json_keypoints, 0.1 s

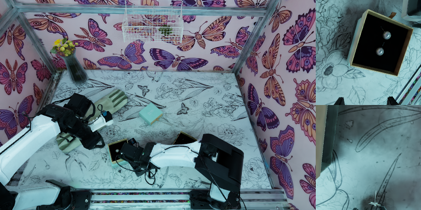R 143 -5 22, 20 12 -97, 55 -84 1, 21. L 203 170 141, 0 -37 -93, -76 -61 24, 44. Camera -93 -48 851, 56 -3 -83, -1 -100 3
{"right": {"points": [119.2, -19.8, 138.2, 131.9, 12.2, 21.4, 154.6, -22.6, 21.7]}, "left": {"points": [203.0, 213.7, 253.1, 179.0, 150.2, 149.1, 227.6, 188.9, 133.9]}}

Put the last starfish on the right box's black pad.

{"right": {"points": [125.5, -19.6, 130.7, 138.3, 13.3, 14.0, 161.3, -21.9, 14.2]}, "left": {"points": [203.0, 213.7, 253.0, 178.6, 150.1, 149.0, 227.8, 189.5, 133.7]}}
